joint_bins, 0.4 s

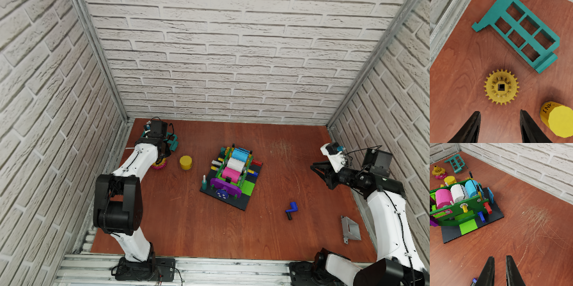R joints -20 65 59 -45 -47 -43, 305 -284 251, 64 54 -54, 64 -76 0, 15. L joints -3 99 72 -34 -16 -25, 423 330 130, 48 25 -84, 44 -90 -1, 44. Camera -111 93 905, 61 -2 -79, 2 -100 4

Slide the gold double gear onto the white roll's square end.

128 128 128 128 128 128 40 130 133 127 135 129 131 121
